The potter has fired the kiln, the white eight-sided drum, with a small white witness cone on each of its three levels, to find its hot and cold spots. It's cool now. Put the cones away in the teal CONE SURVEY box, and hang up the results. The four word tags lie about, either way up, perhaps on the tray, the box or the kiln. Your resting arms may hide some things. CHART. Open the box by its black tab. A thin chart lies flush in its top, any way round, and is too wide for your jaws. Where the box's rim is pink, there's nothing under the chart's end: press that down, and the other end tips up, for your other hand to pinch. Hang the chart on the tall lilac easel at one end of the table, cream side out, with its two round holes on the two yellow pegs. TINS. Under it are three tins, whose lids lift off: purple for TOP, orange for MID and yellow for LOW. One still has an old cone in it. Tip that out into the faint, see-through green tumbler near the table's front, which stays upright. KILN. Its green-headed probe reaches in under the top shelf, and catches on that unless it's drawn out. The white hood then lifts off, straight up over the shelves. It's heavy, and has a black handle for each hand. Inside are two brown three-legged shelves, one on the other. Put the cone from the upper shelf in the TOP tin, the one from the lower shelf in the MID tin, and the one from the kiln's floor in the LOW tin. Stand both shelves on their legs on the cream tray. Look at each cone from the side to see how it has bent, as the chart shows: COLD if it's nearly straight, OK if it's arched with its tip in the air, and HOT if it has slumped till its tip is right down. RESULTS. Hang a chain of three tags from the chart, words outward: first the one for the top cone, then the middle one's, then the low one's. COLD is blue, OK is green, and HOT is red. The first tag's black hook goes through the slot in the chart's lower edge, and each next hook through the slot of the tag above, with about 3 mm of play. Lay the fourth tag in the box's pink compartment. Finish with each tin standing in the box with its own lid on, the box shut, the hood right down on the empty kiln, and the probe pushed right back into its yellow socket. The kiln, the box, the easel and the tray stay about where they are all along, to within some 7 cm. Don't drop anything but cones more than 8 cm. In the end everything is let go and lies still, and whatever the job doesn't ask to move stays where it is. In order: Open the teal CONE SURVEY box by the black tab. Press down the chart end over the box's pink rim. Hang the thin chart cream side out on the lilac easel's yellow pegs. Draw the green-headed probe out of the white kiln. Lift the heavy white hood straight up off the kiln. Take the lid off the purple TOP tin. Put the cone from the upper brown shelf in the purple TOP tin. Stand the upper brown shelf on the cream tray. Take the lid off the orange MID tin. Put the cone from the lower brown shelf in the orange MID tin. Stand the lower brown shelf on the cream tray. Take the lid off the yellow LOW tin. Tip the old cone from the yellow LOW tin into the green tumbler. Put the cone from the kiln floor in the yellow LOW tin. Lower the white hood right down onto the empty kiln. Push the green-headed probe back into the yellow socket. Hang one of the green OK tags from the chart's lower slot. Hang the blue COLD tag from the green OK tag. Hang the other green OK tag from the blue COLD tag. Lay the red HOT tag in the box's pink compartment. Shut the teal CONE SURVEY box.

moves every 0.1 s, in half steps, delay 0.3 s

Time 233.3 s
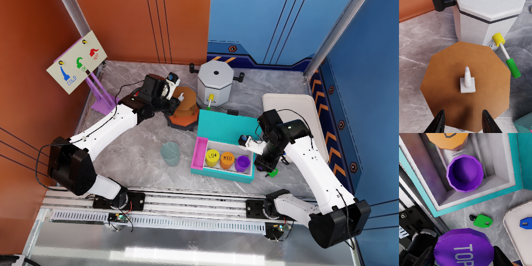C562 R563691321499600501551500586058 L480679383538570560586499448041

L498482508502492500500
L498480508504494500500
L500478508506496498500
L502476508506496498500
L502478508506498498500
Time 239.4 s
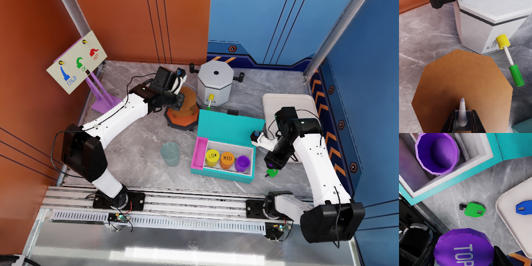C562 R579692324501600498564501577058 L484679385531579553586501449017

R585498551503516488500 L556436439498518504500
R579500555501514488500 L561452440498516504500
R574504558499514488500 L563468442496514506500
R570506558497514490500 L565480446494512508500
R549500541499508490500 L567486450494510508500
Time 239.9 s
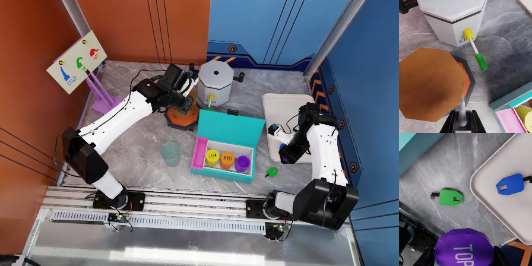C562 R594695331503600495575501566058 L496669371536582544577501436017

R529494524502502492500 L567488452494510506500
R515486511504498492500 L569492452496510506500
R510486507504498494500 L548488471
R510486507504498494500 L548496473498504504500
R508486508504498494500 L552502471498504504500
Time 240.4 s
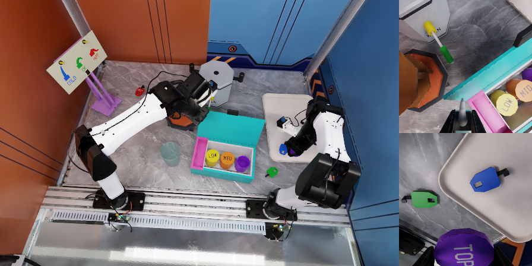C562 R600698336504600492578502562058 L508671360534588534569501428017

R508488506504498494500 L566508464496506506500
R504492504 L554504471498504504500
R502494500 L552508471498504504500
R500496502 L552512469498506504500
R500496500 L562518464498508506500
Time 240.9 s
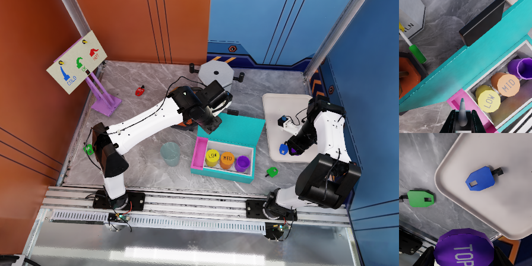C562 R602696337507600493578499562058 L519676351531591526563501422017

L552512471500506504500
L552518467498506504500
L552518467498506504500
L562522462498508504500
L550518469498506502500
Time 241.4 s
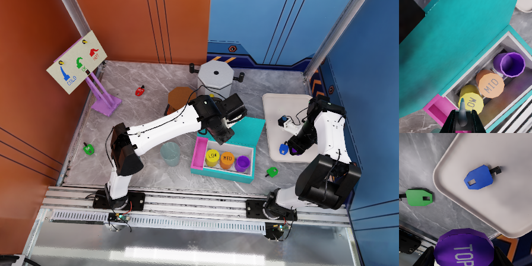C562 R602696337508600494578498563058 L528683343526595519557502418017

L550524463496508504500
L552526463496508504500
L560528462496508502500
L546524465496506502500
L538524468496506502500
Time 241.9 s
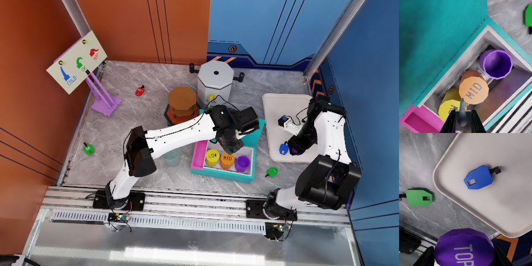C562 R602696337508600494578498563058 L537690336522596515551502414017

L535516476498504500500
L537514480500504498500
L533514484500504498500
L529512484
L527506484500504498500
